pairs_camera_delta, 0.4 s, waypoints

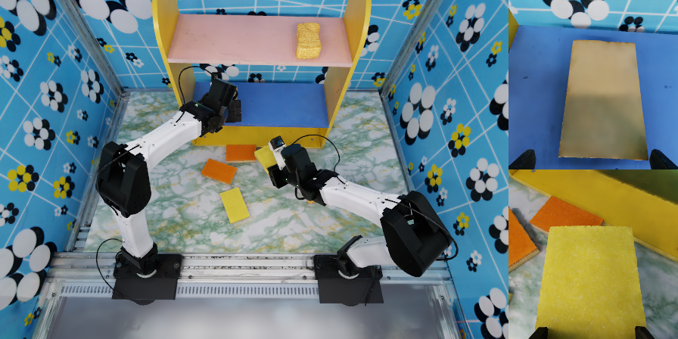R 71 -9 909, -38 -22 90, 87 -43 26, 56. L -105 -202 918, 1 -34 94, 100 -3 -3, 87. Camera 899, 0 -49 -87

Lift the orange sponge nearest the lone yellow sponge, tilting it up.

R: position x=+57 y=-90 z=-34 rotation rx=-1.2 ry=+18.3 rz=+26.1 grip=-13 | L: position x=-22 y=+108 z=+7 rotation rx=-17.1 ry=+3.4 rz=-34.5 grip=+5
